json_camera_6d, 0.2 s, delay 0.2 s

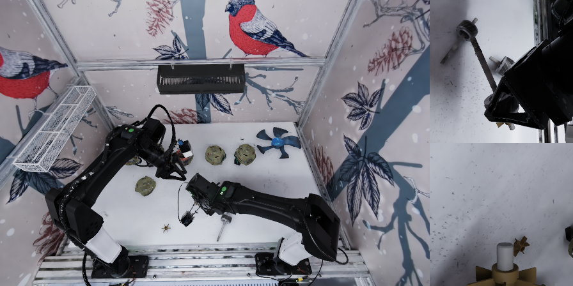R -52 220 781, -31 23 92, -65 -76 -3, 44. L -115 114 711, 70 58 42, 6 53 -84, 32. Camera 880, -1 -64 -77
{"right": {"position": [-0.052, 0.220, 0.781], "rotation": [-0.692, 0.609, -0.389, -0.650, -0.759, -0.032], "gripper": 0.044}, "left": {"position": [-0.115, 0.114, 0.711], "rotation": [0.710, -0.616, -0.341, 0.059, 0.535, -0.843], "gripper": 0.032}}

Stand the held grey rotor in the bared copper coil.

{"right": {"position": [-0.044, 0.219, 0.791], "rotation": [-0.515, 0.854, -0.076, -0.855, -0.518, -0.026], "gripper": 0.000}, "left": {"position": [-0.097, 0.112, 0.719], "rotation": [0.709, -0.628, -0.321, 0.059, 0.506, -0.861], "gripper": 0.032}}
